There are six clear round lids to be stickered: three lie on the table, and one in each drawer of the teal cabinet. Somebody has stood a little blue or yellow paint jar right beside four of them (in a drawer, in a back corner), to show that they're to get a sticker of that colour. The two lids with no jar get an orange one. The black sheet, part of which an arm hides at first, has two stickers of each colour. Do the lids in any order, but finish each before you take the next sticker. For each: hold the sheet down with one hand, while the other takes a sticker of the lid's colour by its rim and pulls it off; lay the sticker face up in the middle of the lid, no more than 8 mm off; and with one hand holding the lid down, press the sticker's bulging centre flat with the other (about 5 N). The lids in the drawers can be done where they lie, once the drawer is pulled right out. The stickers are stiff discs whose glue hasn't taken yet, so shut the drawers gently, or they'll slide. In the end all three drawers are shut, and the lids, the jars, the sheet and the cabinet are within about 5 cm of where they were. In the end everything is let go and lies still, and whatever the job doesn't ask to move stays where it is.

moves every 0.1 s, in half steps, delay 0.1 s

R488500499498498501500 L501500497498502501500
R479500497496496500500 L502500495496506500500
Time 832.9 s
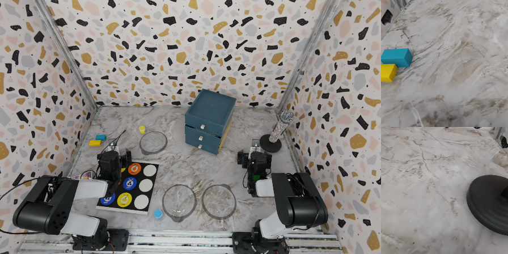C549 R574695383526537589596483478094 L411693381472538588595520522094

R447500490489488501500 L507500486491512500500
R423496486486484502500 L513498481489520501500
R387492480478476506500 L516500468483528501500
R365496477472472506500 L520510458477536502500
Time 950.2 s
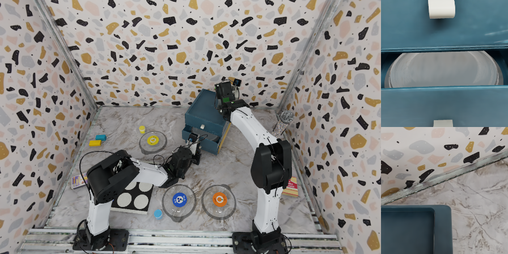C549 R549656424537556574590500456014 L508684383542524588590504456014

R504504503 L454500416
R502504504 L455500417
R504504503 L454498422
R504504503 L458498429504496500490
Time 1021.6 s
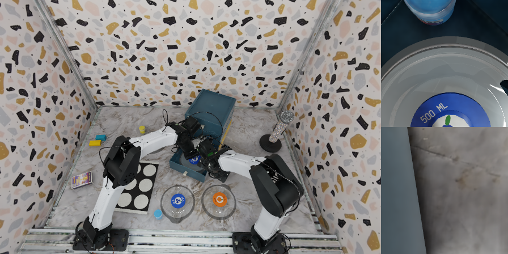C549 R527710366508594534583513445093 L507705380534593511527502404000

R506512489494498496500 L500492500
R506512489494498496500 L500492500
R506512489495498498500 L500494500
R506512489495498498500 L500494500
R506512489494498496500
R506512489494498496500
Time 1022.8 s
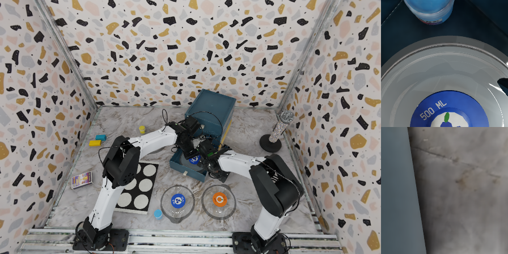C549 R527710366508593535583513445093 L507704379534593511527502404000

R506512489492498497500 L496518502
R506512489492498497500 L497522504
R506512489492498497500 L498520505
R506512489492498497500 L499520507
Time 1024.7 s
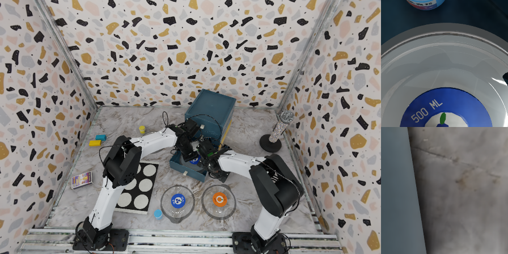C549 R527710366508593535583513445093 L505708379533594510527501404000

R506512489492498497500 L492524497496500506500
R506512489492498497500 L493524499496500506500
R506510489492498497500 L493522499496500506500
R505510487495498498500 L493520499
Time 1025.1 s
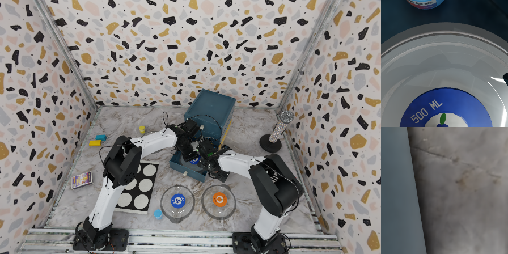C549 R527711366508594535583513445093 L505709379533594510527501404000

R506508489495498498500 L494518496
R506506489495498498500 L492518497
R506506489495498498500 L492518497
R506506489495498498500 L504492505501500497500
R506506489495498498500 L514466511506500490500
R501494502502500499500 L523444516511502486500
R497482517510502502500 L530424521516502482500
R499458522516502506500 L525418519516500477500
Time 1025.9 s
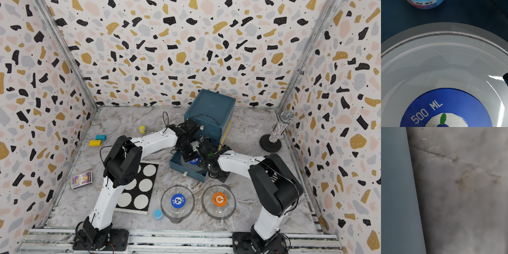C549 R527711366508594535583513445093 L505709379533594510527501404000

R500434529521500508500 L519414517518498472500
R511406528528498509500 L504394509520492462500
R516376534536496510500 L492376502521488455500
R523334544546496509500 L489354494526482443500
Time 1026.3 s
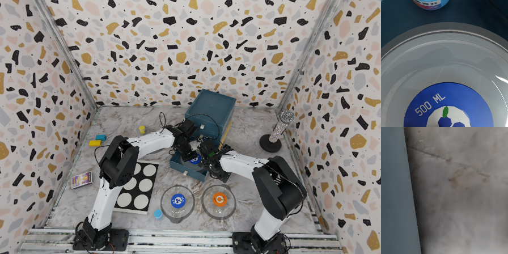C549 R529705365507593537584515447093 L502706378538591513530501405000

R527308549549494506500 L494342492532478436500
R526288552548494499500 L499354478534474436500
R525272557549496497500 L508364474535472437500
R520270557547498491500 L517378466534472440500
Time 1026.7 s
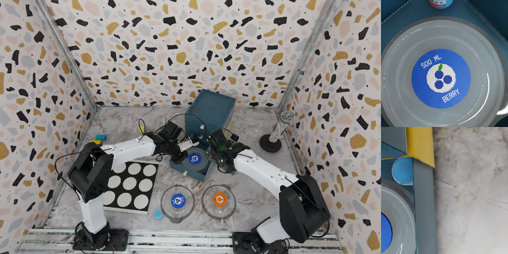C549 R532685368504587549585522453093 L496694373552582525541502409000

R524278551544500486500 L522384458534470444500
R526300561539502479500 L531390448535466448500
R532320573536504474500 L531394443536462450500
R542358608531506468460 L528412443535458453500
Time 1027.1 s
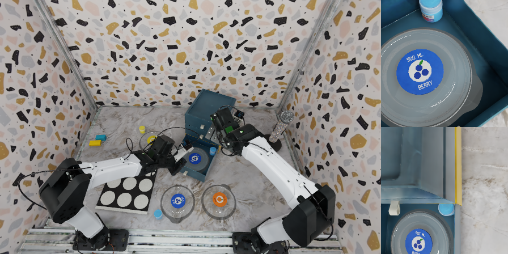C549 R533656376507578562588524459094 L496689361561569539552503415000

R551384633530508464460 L525428444535452453500
R559404654530510464469 L526458457533450453500
R560410660532510465489 L525478468532450454500
R556426648532508469495 L525492493530452455500
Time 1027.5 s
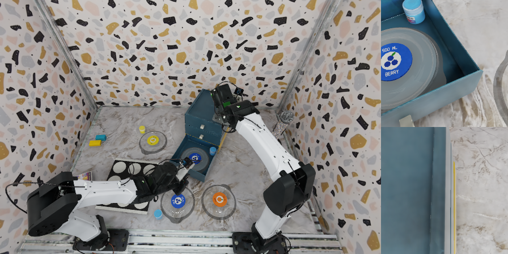C549 R540647399524573564590508458045 L500692344560556557565507425000

R552436635533508471500 L529506504529456458500
R542448608532506478500 L528504513527462459500
R532452596534506482500 L532494516525468459500
R522446571534506488500 L531470519521474459500
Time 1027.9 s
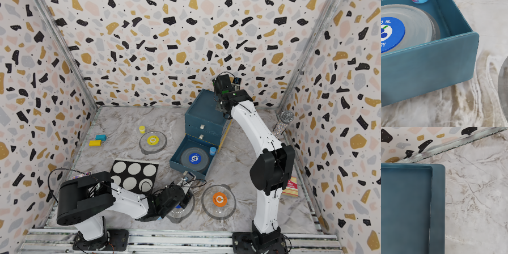C549 R546652415534569564591494458044 L502706342552549570576511436000

R516436559537506494500 L529456519517480461500
R512424545537506498500 L525442515514486465500
R512420534536506501500 L523440511512490470500
R512424530532508503500 L521444508510494475500
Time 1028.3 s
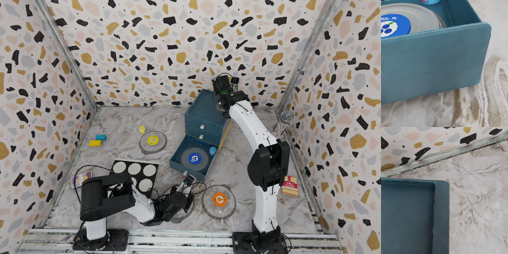C549 R546653419536566566591492459044 L503707344550543575580508441000

R510428526530508503500 L520450506508496479500
R512430525530508503500 L518454505507496481500
R510430526530508503500 L517458503507496481500
R508432523529506504500 L517460503506498484500
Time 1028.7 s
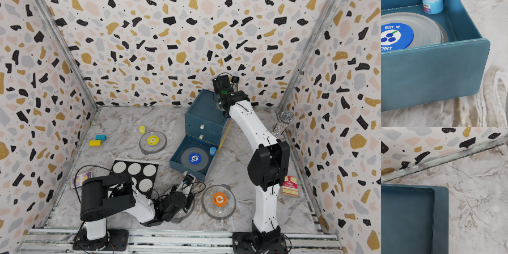C549 R547652420537564567590492457044 L504705344551539577582506443000

R504442518524504504500 L515466504505498487500
R501456511518502505500 L509474505502498490500
R499470503511502504500 L504482503501500493500
R499478498506500504500 L502490499
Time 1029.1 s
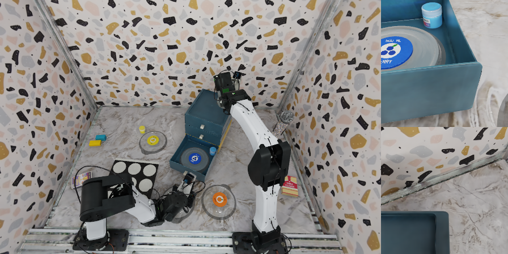C549 R548647423538559571589497455044 L505702345552535578582503443000

R500484496 L500494500
R499490494
R500494496 L499504498
L498504496
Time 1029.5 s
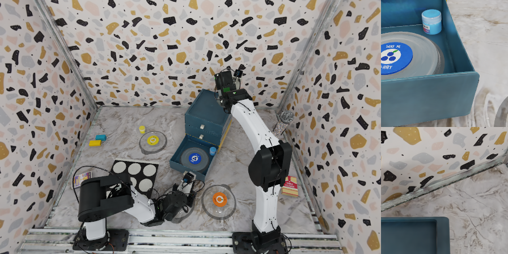C549 R548644423538557573589498455044 L506700345553534578583502444000

R499506498 L498506496
R499506498 L497506499
R499506498 L497506499
R499506498 L498506496
R497506499 L498506496
R497506499 L499504498
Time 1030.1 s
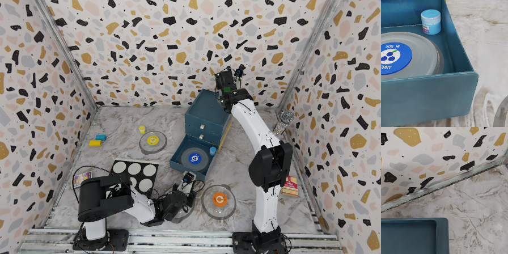C549 R548644423538557573589499455044 L506700345553534578582502443000

R499506498
R499506498
R499504498
R499504498
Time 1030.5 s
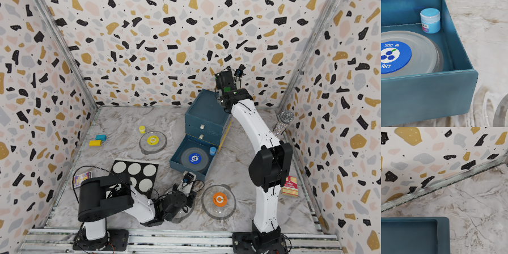C549 R548644423537557573589499455044 L506700344553534578582502443000

R499514498 L498502501
R500522500 L499502503
R498534501497500499500 L500504504
R495536504 L502504508499500503500
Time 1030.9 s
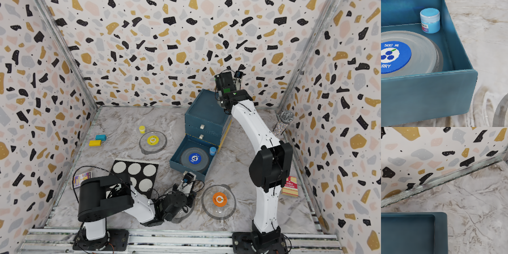C549 R548647422538559572589497455044 L506700344553534577582502443000

R496534506 L501506513
R494532507503500501500 L503506516500500504500
R494524507 L506506522
R494518507505500502500 L508508523
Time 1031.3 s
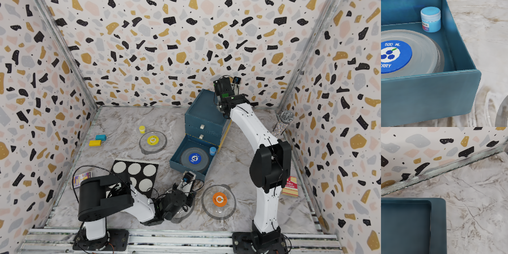C549 R548654422538560570589496455044 L506701346553535577582501443000

R494514507505500502500 L511508524501500506500
R496510506505500502500 L508512523501500506500
R494508507507500501500 L508514521502500508500
R495510504 L507518519502500508500
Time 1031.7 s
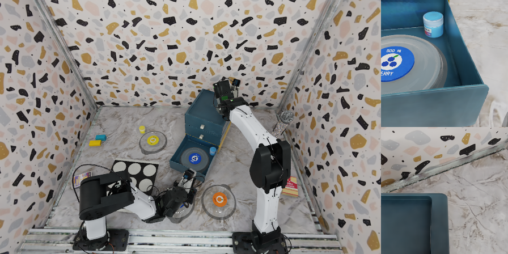C549 R548656422538560571589496455044 L506700348553535577582501443000

R495514504 L507516514502500508500
R497518504499500498500 L506514513501500506500
R496518502 L505512511
R498516501 L504512509
